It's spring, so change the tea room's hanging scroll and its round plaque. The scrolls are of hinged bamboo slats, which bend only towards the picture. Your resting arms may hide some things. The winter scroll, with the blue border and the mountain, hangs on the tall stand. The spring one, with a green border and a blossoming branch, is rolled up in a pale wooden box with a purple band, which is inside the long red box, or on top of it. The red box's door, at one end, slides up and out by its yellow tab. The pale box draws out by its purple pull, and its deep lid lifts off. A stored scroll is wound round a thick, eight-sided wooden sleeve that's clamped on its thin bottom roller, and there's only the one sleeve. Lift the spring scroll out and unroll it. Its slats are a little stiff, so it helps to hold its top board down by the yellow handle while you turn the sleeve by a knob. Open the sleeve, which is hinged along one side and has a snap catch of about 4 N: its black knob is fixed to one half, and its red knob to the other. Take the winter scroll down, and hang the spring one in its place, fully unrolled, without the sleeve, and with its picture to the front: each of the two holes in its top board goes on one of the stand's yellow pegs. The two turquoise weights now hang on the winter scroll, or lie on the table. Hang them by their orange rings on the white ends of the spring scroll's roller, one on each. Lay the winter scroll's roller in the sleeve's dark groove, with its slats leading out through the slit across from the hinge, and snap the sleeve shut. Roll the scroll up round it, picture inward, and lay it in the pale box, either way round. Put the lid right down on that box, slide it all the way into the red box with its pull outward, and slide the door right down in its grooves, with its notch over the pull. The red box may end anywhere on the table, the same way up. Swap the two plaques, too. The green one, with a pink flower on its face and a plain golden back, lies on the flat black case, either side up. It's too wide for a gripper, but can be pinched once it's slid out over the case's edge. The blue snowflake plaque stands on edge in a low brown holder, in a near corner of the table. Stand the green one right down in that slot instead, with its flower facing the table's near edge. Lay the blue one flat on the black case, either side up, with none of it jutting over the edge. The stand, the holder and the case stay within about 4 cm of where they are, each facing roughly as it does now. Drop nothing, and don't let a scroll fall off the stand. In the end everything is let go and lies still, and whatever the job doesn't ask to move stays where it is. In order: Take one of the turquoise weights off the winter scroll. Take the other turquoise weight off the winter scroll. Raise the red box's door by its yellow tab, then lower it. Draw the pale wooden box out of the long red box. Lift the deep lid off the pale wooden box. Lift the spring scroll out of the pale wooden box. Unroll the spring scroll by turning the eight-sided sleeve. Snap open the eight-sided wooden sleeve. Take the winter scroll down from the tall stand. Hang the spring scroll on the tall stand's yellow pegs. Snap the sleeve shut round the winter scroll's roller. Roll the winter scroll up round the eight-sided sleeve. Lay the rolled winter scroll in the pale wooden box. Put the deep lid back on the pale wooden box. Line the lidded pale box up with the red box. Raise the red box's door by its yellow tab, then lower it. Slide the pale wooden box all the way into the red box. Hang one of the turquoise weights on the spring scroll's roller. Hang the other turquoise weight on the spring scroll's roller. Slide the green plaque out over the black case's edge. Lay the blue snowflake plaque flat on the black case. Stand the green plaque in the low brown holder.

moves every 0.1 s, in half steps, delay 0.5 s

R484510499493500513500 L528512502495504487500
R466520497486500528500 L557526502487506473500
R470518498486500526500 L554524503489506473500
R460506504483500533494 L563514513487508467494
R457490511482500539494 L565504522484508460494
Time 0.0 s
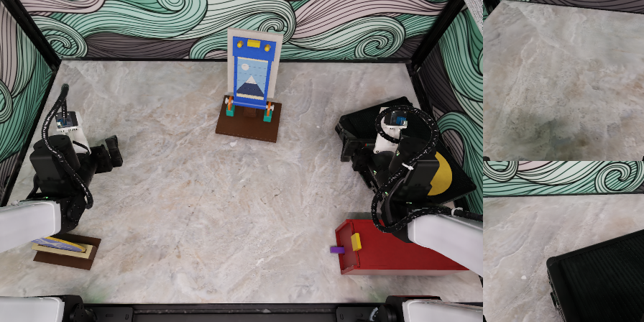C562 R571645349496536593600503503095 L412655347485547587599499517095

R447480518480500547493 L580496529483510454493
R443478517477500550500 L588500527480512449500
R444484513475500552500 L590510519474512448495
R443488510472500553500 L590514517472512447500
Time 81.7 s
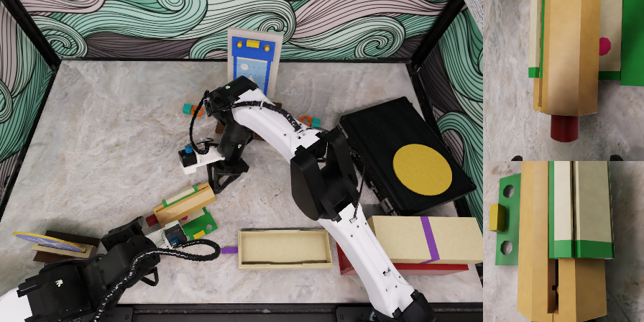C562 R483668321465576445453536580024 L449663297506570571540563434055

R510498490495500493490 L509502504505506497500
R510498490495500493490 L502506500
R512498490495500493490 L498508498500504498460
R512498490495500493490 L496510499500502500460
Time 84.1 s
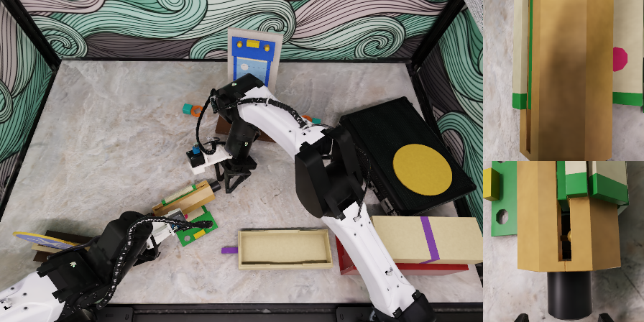C562 R492667321471580447454537581043 L450669303514576564546552428024

R444460590585500561500 L509502477447514470490
R440452592587500561500 L509500477447512469490
R438448589587500561500 L509498475447512469490
R435442586587498561505 L510496473447512469490
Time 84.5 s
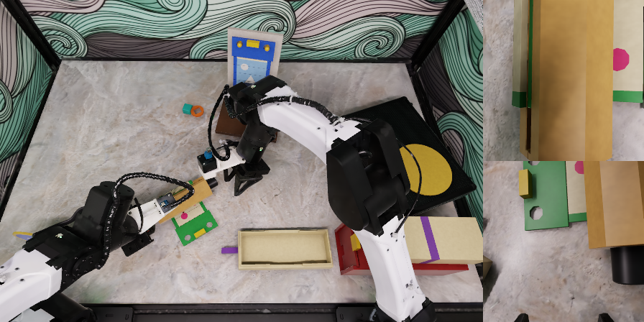C562 R495663319462584461450516585043 L449669304525586544553526419024

R431436584587498561505 L510494473448512467490
R428430579589498562505 L509494475448510467490
R431424575589498562500 L509492475448510465490
R428416569589498564500 L509492477446510464490
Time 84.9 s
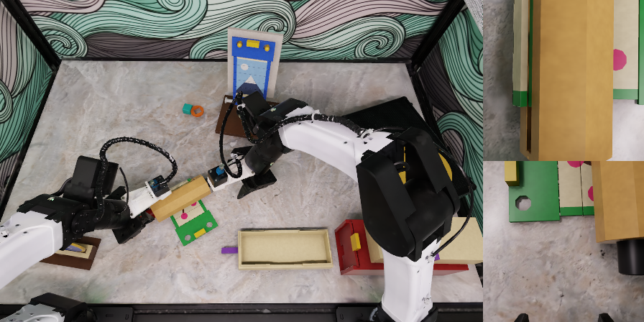C562 R496665319452585478449493586043 L448669305536590526554503416024

R429408567591498564500 L509492477446508464490
R434412560583498560500 L509492477455508470490
R442412553576498557500 L511492478466506477490
R447414548569498553500 L511494478473506482490
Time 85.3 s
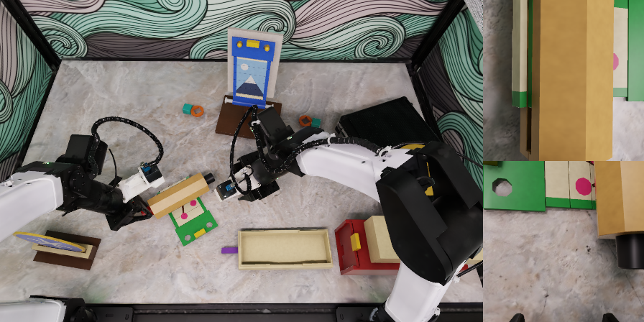C562 R496668321442581497451468581049 L447668307548587505552477418024

R455422540560498545500 L511494478477504485490
R460428535553498540500 L511494478479504485490
R463436529548498537500 L511494478481504486490
R466438528542498533500 L511494478482504488490
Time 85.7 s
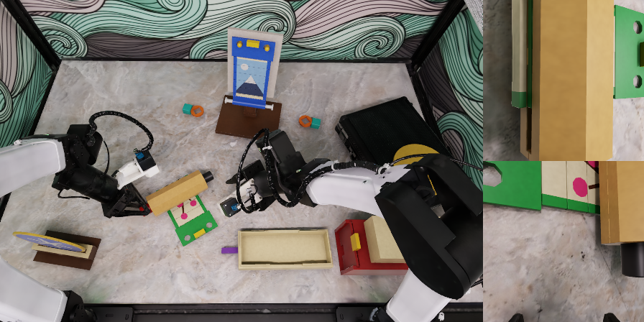C562 R493671321430570516457442569049 L446668308560579486546452425024

R466438528537498530500 L508496481480502488490
R468440526531498527500 L507498487478502487490
R470440524529498527500 L506500489478502487490
R470440524527498526500 L507498487482502488490
